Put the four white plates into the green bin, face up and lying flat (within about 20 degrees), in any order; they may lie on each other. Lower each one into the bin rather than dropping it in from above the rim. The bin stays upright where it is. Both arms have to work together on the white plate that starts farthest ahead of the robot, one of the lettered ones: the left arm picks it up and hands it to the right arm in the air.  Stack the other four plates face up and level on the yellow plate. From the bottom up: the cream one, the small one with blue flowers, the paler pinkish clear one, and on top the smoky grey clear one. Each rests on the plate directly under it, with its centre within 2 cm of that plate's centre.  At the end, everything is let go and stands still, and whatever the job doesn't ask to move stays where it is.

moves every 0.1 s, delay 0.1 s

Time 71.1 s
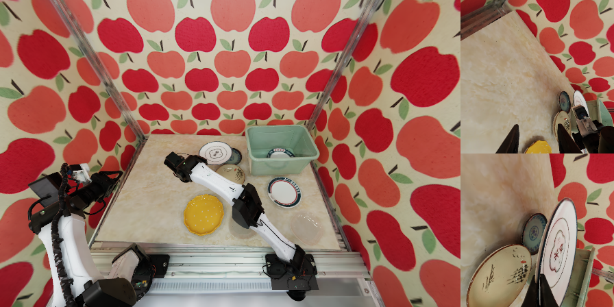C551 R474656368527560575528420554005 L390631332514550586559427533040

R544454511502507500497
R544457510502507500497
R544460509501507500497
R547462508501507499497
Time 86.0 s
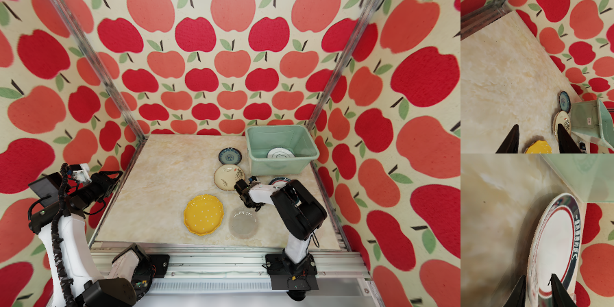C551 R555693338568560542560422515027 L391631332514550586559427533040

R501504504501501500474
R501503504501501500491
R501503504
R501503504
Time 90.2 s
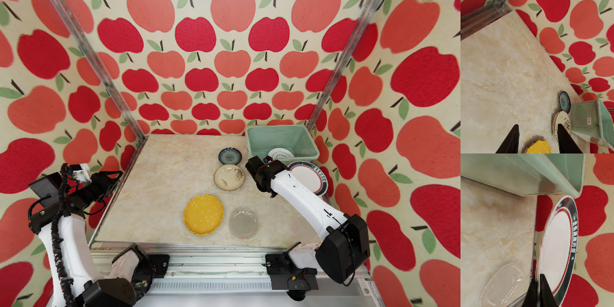C551 R565643334570559540561421509005 L391631332514550586559427533040

R500480530491498497497
R497488536491497498497
R496494539491497499497
R494496541493497500497
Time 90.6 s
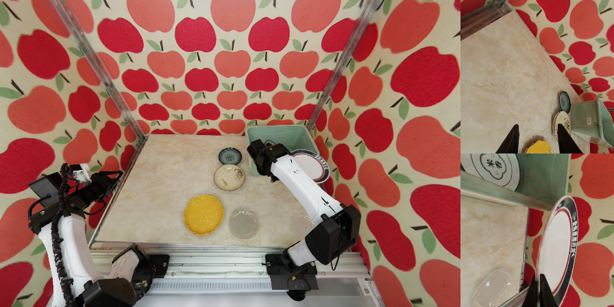C551 R565636346572559538559420513005 L391631332514550586559427533040

R493499542493496501497
R492503543493496502497
R492506543493495503497
R492509544493495505497
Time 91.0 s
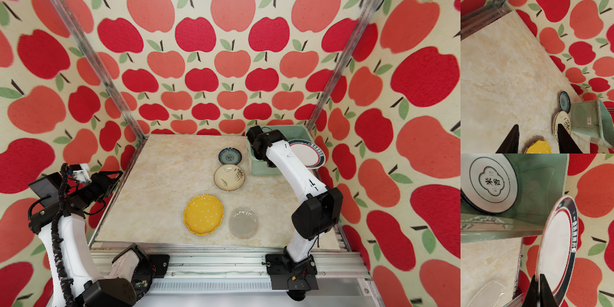C551 R564634360572558538557419517005 L391631332514550586559427533040

R492513544493495505497
R491514545494494506497
R492518545494494506497
R492520544494494507497
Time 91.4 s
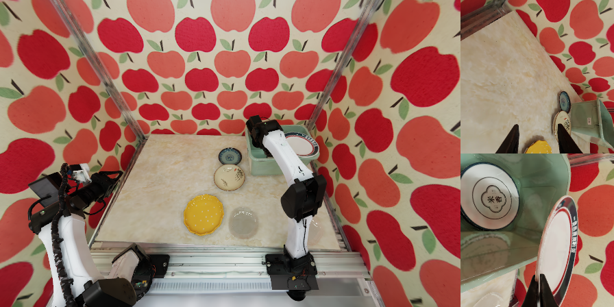C551 R563635374570561537556421523005 L391631332514550586559427533040

R494526543494494508497
R494531540494494508497
R495540532493496510497
R495545528493499511497
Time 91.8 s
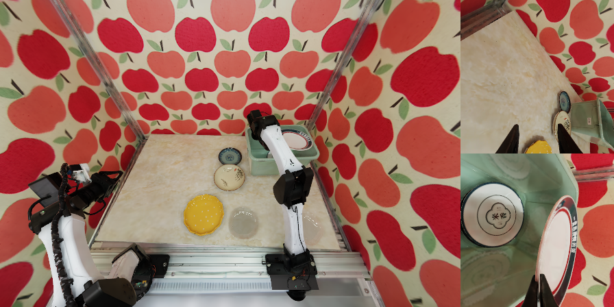C551 R563642386567565536558424529004 L391631332514550586559427533040

R495550520495501513497
R496552514496502514497
R496549508498503514497
R495544509502503513497
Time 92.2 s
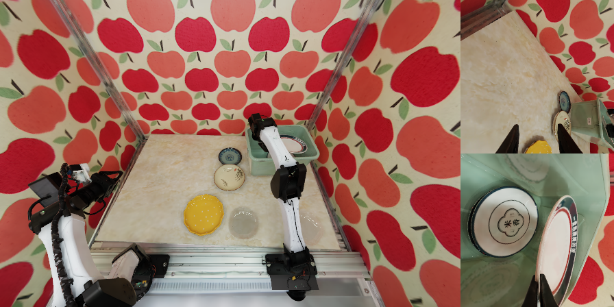C551 R564655389564571529563430534004 L391631332514550586559427533040

R494540510506503512497
R493535509508502511497
R493516510510502511497
R493503512513502510497
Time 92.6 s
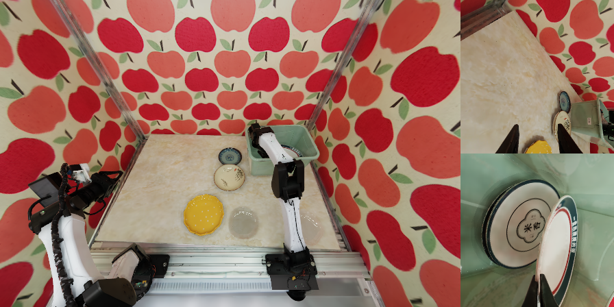C551 R564672388562574524565434537004 L391631332514550586559427533040

R494497513515502509497
R495501509513501508497
R495504507511501507497
R495502508511501507497
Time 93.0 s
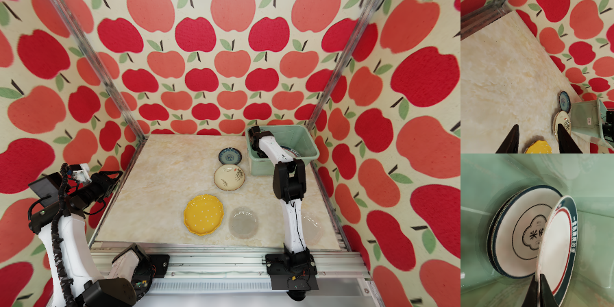C551 R564675389561574529566432532004 L391631332514550586559427533040

R495499509511501507497
R495496508511501507497
R495493508511501507497
R495493508510501506497
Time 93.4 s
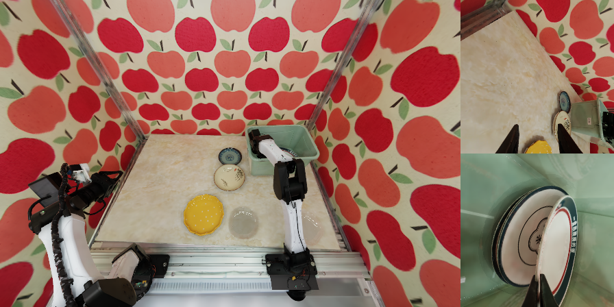C551 R564678389561573531567432531004 L391631332514550586559427533040

R495495507510501506497
R495494507509501506497
R495492506508501505497
R495491506508501506497
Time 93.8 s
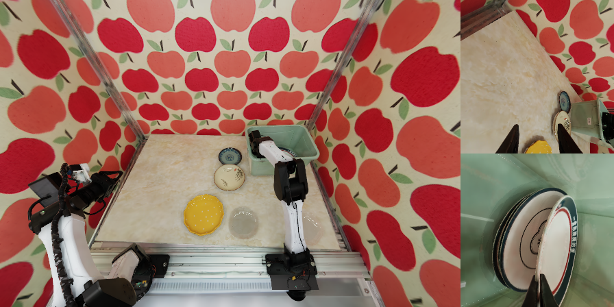C551 R564679390560573533567431528004 L391631332514550586559427533040

R495492505507501506497
R495492505507501505497
R495492504506500505497
R495492504505500505497
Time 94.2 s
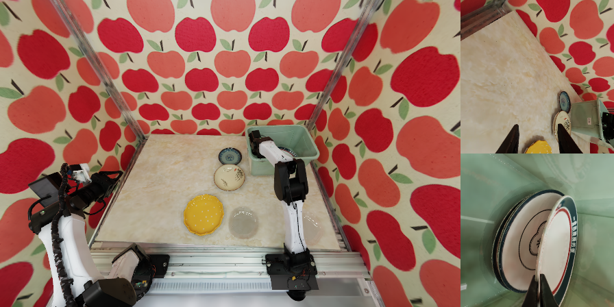C551 R564679390560572534568431526004 L391631332514550586559427533040

R495494503504500505497
R496497503503500504497
R498500502
R499502501
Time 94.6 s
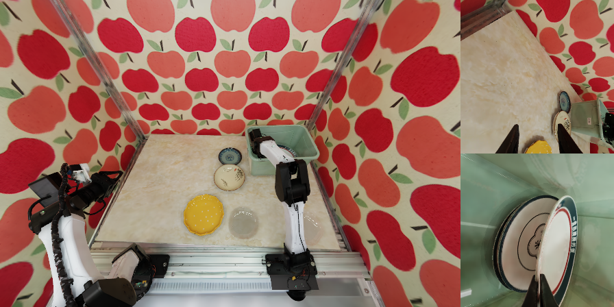C551 R563677391557573537570433523004 L391631332514550586559427533040

R500502499
hold
R501502499
hold
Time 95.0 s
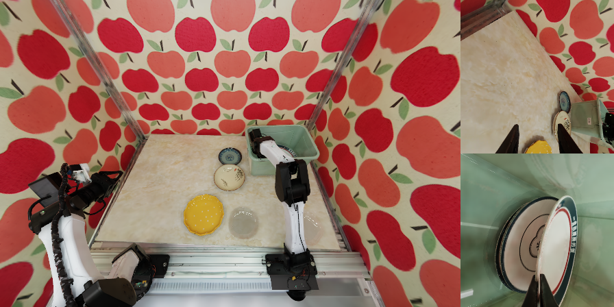C551 R563677391557573537571433523004 L391631332514550586559427533040

hold
hold
R501500500499500499536
R501500500500500499536
R501500500499500499524
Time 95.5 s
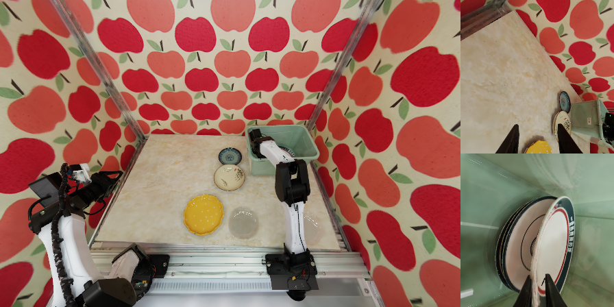C551 R563677391557573537571433523038 L391631332514550586559427533040

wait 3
R499500501499499501500
R498500501
R495495503499497505500
R492491504500496507500
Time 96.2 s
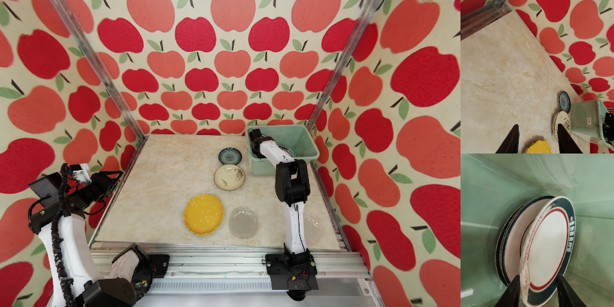C551 R562677391557574537571434524039 L391631332514550586559427533040

R491483506500495509500
R491476506501494509500
R489465507503493509500
R486459505503492508500
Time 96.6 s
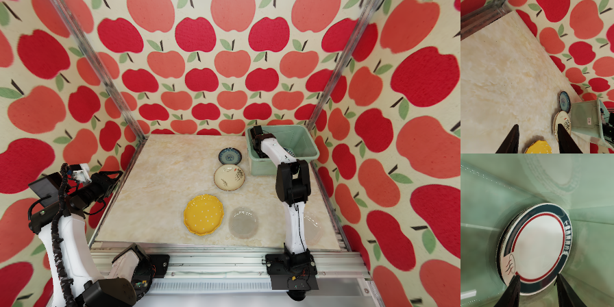C551 R561671393551576541574437524039 L391631332514550586559427533040

R480458501502491507487
R476460498502490506487
R471465491500489505493
R467468488500488504500
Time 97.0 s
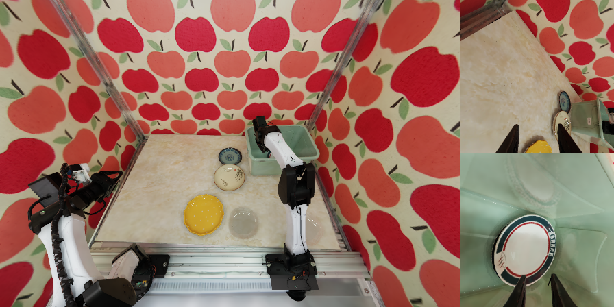C551 R559656395547575548575438523027 L391631332514550586559427533040

R462470484500488503500
R461471482500488503500
R462474479500489503500
R463476478500489503500
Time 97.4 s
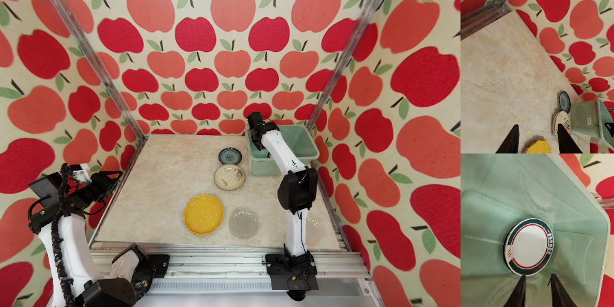C551 R549646390541574554573438529027 L391631332514550586559427533040

R462480475499489503500
R461484474498489503500
R459492472497489503500
R459497472497489504500
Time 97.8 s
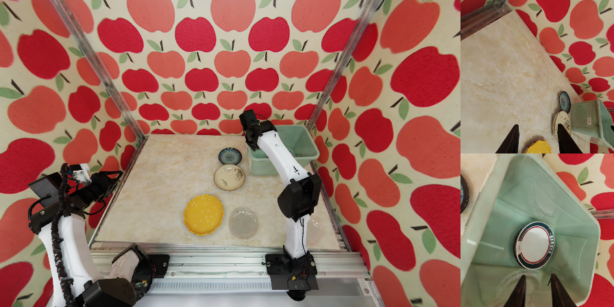C551 R538638383535573559570438536027 L391631332514550586559427533040

R459505471496490504500
R459511471496491504500
R458520472495491504500
R458525473494491504500
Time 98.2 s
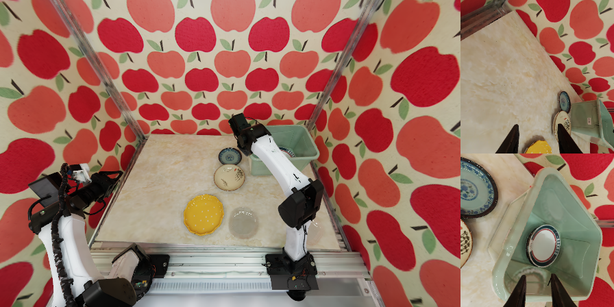C551 R527637374528574561566439543027 L391631332514550586559427533040

R460529475494492504500
R460529478495493505500
R460531479496493505500
R460532479496493505500
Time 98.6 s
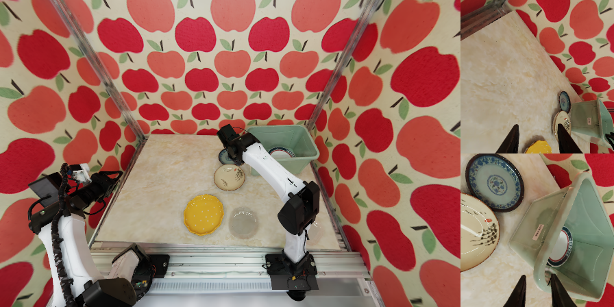C551 R517644366524577560562441551027 L391631332514550586559427533040

R461533478496493505500
R462533479496493506500
R463534479496494506500
R464535479496494506500
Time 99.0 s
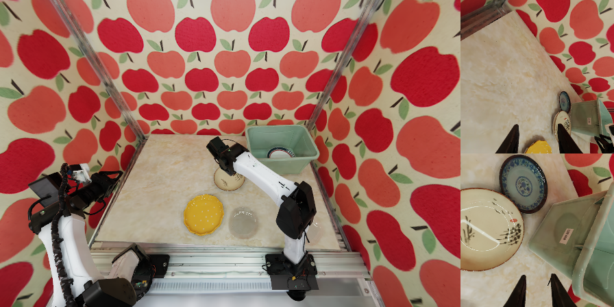C551 R507654360520579559558442557027 L391631332514550586559427533040

R464536478496494505500
R465539478495493505500
R465541478495493505500
R466545478494493504500
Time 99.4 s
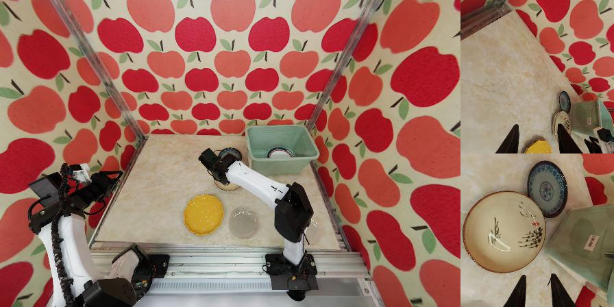C551 R498662352514580559555444562027 L391631332514550586559427533040

R468545479494494504500
R471545481494495503500
R475545484494496502500
R479543485493496501500
